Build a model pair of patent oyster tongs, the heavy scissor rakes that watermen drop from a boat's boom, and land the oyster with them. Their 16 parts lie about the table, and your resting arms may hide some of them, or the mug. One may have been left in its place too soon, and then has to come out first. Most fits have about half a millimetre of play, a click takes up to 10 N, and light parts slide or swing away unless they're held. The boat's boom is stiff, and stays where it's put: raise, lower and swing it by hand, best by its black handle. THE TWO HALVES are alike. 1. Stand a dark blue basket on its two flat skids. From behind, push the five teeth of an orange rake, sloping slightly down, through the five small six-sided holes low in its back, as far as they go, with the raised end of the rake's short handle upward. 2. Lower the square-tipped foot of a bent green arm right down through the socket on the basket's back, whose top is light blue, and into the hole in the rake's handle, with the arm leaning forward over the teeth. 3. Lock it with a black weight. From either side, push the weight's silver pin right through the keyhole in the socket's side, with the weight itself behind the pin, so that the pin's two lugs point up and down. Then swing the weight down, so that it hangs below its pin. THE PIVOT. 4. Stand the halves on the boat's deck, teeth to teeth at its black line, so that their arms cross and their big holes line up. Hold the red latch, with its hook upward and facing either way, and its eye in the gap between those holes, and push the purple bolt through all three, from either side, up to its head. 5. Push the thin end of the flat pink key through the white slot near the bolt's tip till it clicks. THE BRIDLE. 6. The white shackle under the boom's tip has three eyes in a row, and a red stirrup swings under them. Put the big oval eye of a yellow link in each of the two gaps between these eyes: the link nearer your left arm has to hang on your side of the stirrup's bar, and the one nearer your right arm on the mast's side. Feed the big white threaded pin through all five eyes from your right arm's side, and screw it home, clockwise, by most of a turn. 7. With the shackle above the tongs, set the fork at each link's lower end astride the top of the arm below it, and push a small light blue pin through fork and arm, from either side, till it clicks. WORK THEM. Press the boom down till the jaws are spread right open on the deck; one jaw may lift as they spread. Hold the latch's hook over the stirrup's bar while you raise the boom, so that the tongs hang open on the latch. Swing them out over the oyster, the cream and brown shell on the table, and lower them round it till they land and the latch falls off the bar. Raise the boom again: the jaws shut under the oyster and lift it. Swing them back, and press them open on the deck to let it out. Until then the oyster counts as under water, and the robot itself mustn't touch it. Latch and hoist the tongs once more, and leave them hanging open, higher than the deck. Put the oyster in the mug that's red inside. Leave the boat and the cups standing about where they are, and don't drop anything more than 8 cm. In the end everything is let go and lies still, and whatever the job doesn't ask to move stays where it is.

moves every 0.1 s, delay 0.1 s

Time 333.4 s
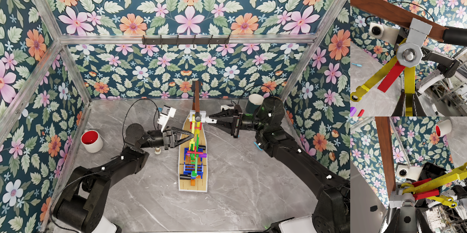C551 R530639360400500509496591459021 L517649350599488503494430429011

R500500502501501500526
R500499500501500500518
R500494495503499501500
R500493493504498501500
R500493493504498501500
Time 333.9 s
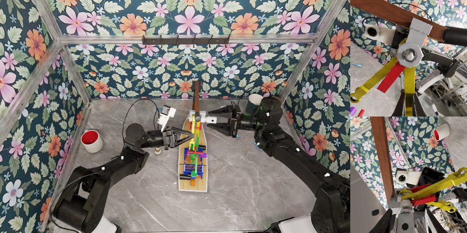C551 R530641362401501513496590456045 L517649350599488503494430429011

R500493493520497499500
R501493493536497497500
R501494494549497495500
R501495493556497494500
R502495494559497494500
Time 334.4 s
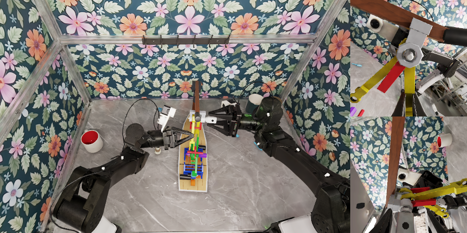C551 R530640362401501512499599483045 L517649350599488503494430429011

R502495494561497494500
R502495494562497494500
R502496495562498493500
R502496495563498493500
R502497496562498493500
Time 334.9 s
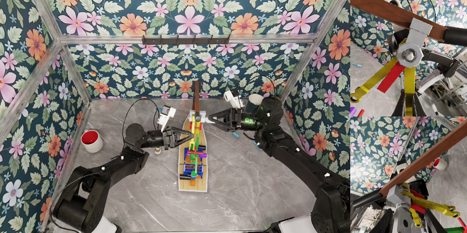C551 R529639362401501510506586550045 L517649350599488503494430429011

R502497496562498493500
R502497496561498494500
R502497496561498494500
R502497496561498494500
R502497496561499494500
